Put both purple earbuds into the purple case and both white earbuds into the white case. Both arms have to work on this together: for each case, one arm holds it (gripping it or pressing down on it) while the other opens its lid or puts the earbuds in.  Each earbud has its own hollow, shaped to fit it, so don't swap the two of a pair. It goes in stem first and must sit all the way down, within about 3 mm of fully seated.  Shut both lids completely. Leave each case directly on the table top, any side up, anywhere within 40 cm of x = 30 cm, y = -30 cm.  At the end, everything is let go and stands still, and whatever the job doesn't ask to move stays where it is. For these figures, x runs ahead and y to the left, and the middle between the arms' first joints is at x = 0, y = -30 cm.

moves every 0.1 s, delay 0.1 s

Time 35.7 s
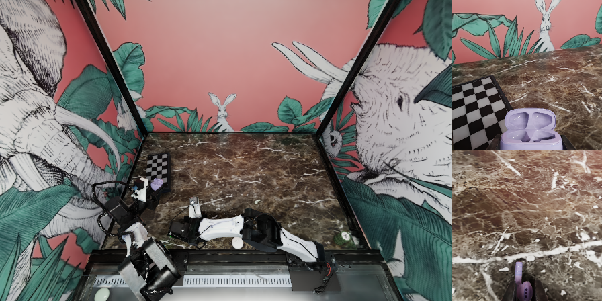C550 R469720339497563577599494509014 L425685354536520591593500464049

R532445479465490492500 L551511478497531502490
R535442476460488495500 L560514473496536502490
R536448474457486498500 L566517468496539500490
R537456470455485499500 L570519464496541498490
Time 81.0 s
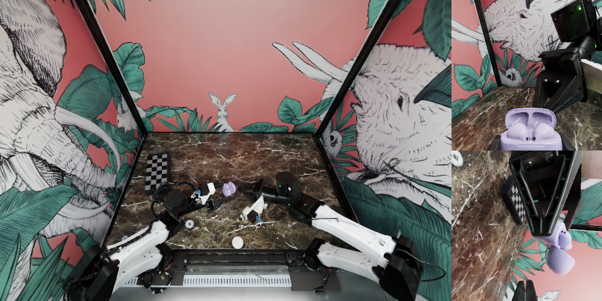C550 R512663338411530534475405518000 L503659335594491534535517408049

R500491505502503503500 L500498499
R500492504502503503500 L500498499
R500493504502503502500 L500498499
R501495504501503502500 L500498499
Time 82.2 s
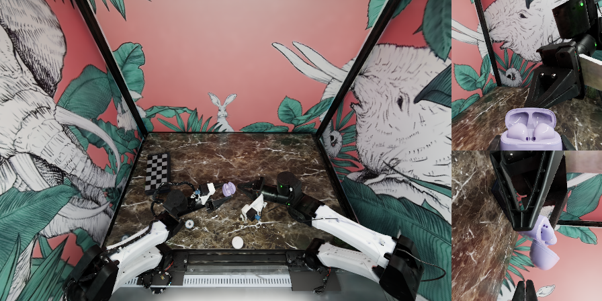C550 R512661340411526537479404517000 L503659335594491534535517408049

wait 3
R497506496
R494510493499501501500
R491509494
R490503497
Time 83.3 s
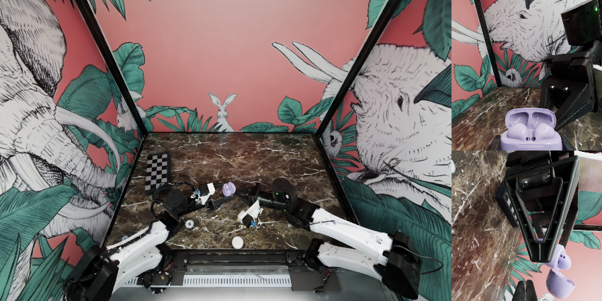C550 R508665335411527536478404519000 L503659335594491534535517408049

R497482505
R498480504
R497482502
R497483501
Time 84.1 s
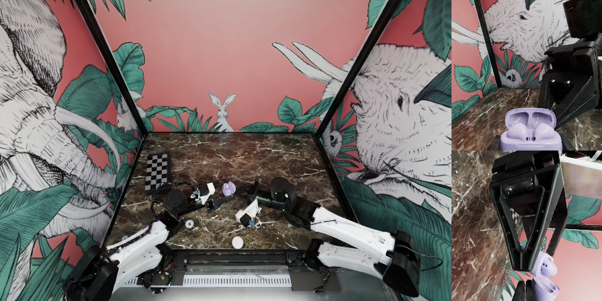C550 R506660335411527537478404519000 L503658335593490534535517408049

R497487502 L500502500
R497487503 L500502500
R497487503 L500502500
R497487503 L500502500
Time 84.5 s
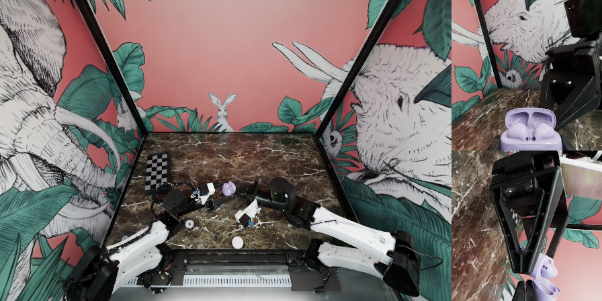C550 R506660334412528537478404519000 L503658335593490534535518408049

R497488503 L500503500
R498490503502500503500 L500504500
R498492502 L500506500
R499494502 L500506500
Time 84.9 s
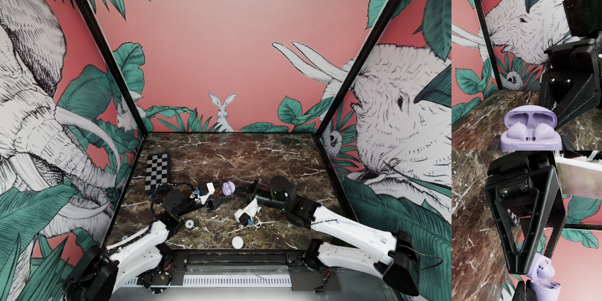C550 R506658335411528537478404519000 L503657335593489534536518408049

R499495502 L500506500
R499495502 L500506500
R500496501 L500505500
R500497501 L500505500
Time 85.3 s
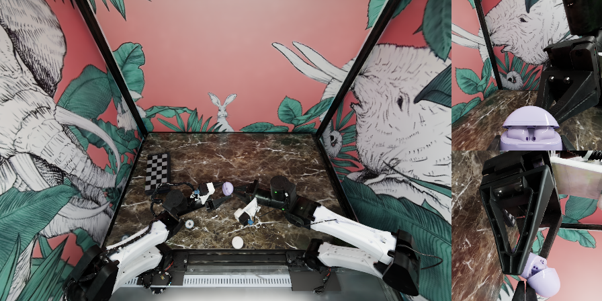C550 R506657335411526538480404518000 L503658335593489534535518408049

L500504500
R501504499
R500504498
R511501501 L499504501500499501490
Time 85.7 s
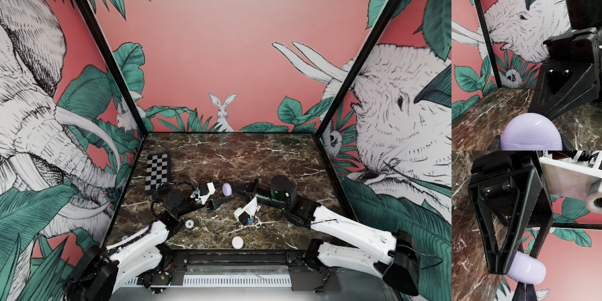C550 R505656335411524538481403517000 L503659335594490534535517408049

R521499505 L499506503499499503490
R521499504 L495523515492494511490
R514503498498498497500 L491536527487489518490
R503510492498496496500 L488546538483486525490
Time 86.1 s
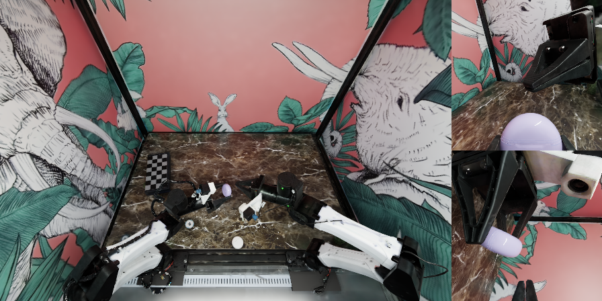C550 R511652338411520541485402516000 L502665337593501537537512408049

R498514492497496495500 L486550544482484529490
R495514493498497495500 L484555545481485533490
R494515493498498495500 L482559543480487536490
R493515493498498495500 L481559542480490537490
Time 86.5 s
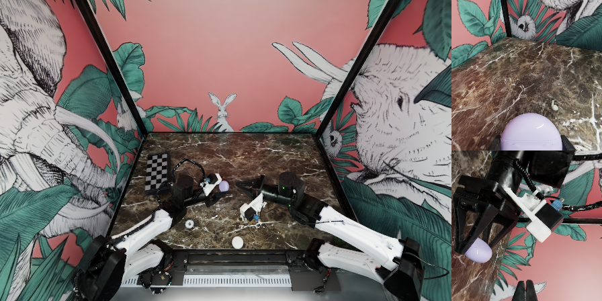C550 R509653337410522539484403517000 L499681351581538545547505412049

R493513495498499496500 L480558540480492538490
R494512498499500496500 L479557538480495538490
R494511498499501497500 L478556535480497537490
R495510499499501497500 L478553531481499534490
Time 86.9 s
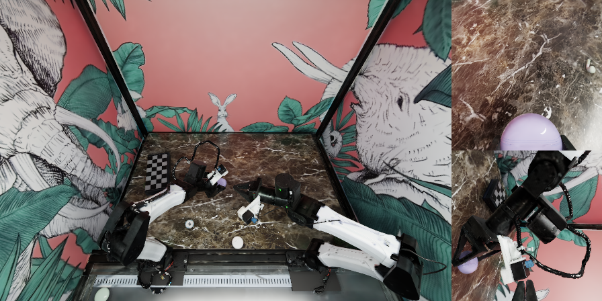C550 R507655335410523537482403517000 L495699364558573536551502414049

R495508499 L478550526482501531490
R496509500499501497500 L481544517485502525490
R497508499 L484539512489503519490
R499507500 L487530504493502512490
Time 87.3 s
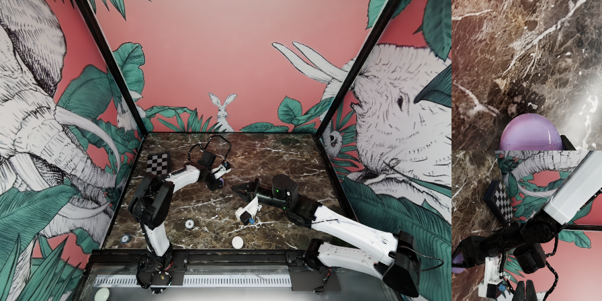C550 R506655335410524537482403517000 L492713372538589523550500414049

R500506500 L491523502497502507490
R500506500 L495511503500501504490
R500506500 L497505505502501503490
R500506499 L498503505502501502490
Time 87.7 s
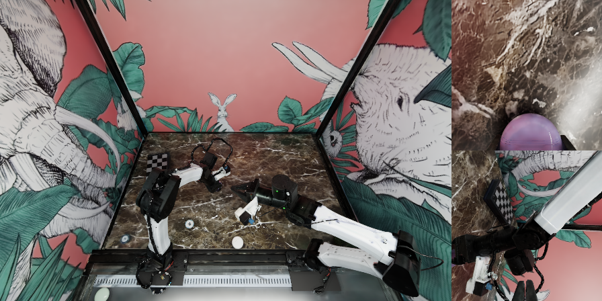C550 R506655335410524537481403517000 L490720371532593517550499413049

R500506499 L498503504
R500505499 L499503504
R501505500 L499503504
R501504500 L499503504
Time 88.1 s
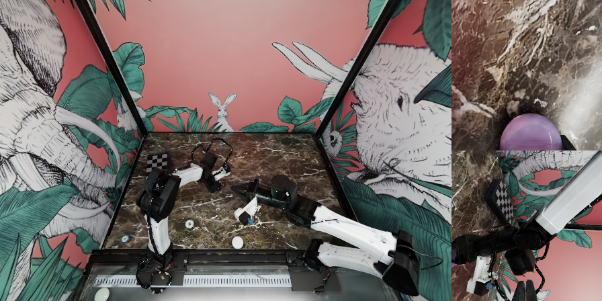C550 R505656335411524538481403517000 L489720372532593518549500413049

R501503500 L499502503
L499502502
L499502501
L499502501
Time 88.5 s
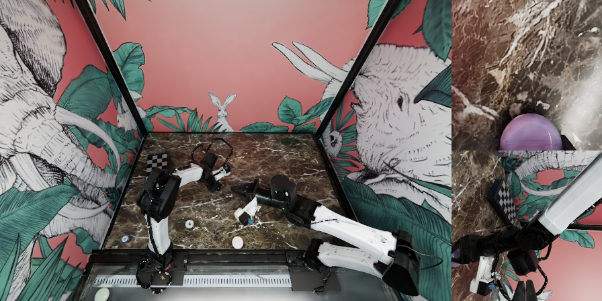C550 R506657335411526537480404518000 L490720373532593519548501412049

L499502500
L499502500
L499502499
L499502499
L499502498
L498502498
L498502498
L499502498
L499502498
L499502498
L499502498
L499502498
L499502498
L499502499
L499501499499500501520
L499501498499500501520
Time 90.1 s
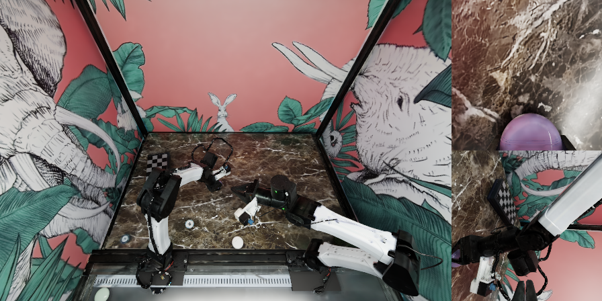C550 R506657335411526537480404518000 L490720373532593519549502413051

L499500498499500500515
L502500494
R499501499498501500500 L502486495
R498502499496501500500 L502473495
R495511497484503500500 L501466495
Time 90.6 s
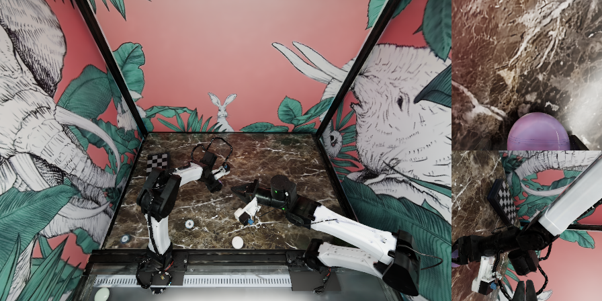C550 R506657335411526538480404518000 L488720373529594518549501413068

R491521494471506500500 L503460499
R489528491460509499500 L503459502503501497500
R489531489454512499500 L503458503505501496500
R492532488452516498506 L503460504506501496500
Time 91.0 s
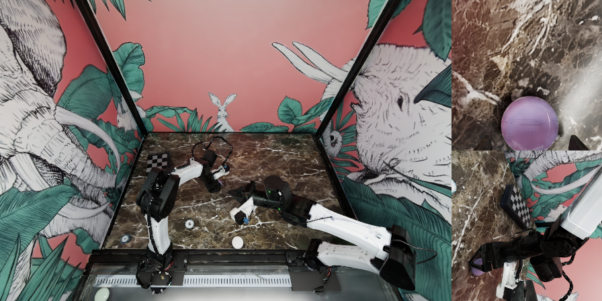C550 R502664333414538534480413546000 L487717371527595514550498413068

R493534486451518497506 L503461505506501495500
R496535485451521495513 L503463506507502495500
R498536484451523494511 L504464507507502495500
R500535482452525493516 L505464506507502495500
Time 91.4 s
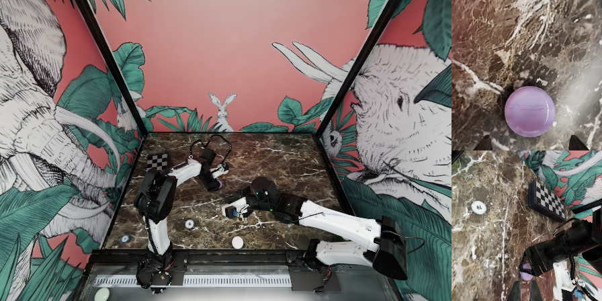C550 R499673329421555527489443581012 L485714370526596513550498413068

R502535481453527492511 L506464506507502495500
R504534480455529490516 L506464506507502494500
R505534479457531489511 L506464507507502494500
R508533478459534487516 L507465507507501494500
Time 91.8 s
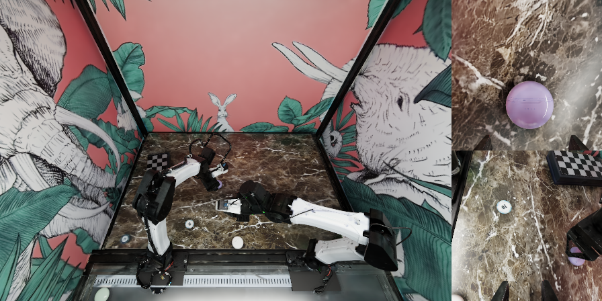C550 R499682325430569520505477597029 L485712370526596513549498413068

R510533478461535486511 L508466507507502494500
R513531478463537484516 L509467507507502494500
R515530478465539483511 L510467507507502494500
R517529476468541482516 L511467507508501494500
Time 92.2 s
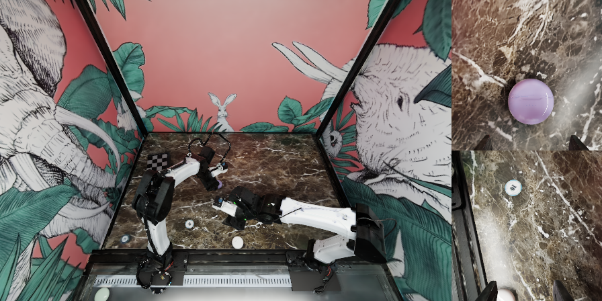C550 R500691319445583512535509593049 L484711370526596513549498413068

R519528476471542480511 L511468507508501494500
R522527476474543479511 L512469507507501494500
R524525478477545478506 L513469508507501494500
R526523478481546477500 L514470508507501494500
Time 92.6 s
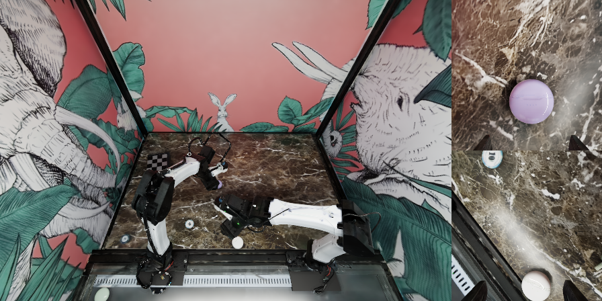C550 R503699311465594504572524565067 L485710371526596513549498413068

R528522478483546475500 L515472507507501494500
R528520480487543476500 L514474506506501495500
R529519483491541476500 L514474507506501495500
R528518486495535479500 L515474507506501495500
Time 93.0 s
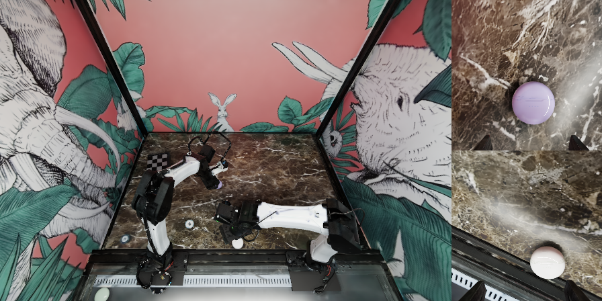C550 R507704305483599500593516533067 L485709372526595514550499413068

R526518488497531481500 L514476506506501495500
R521519493499521486500 L512478504505500495500
R518520496500514489500 L511479504505500495500
R515516498500508492500 L511479504505500495500
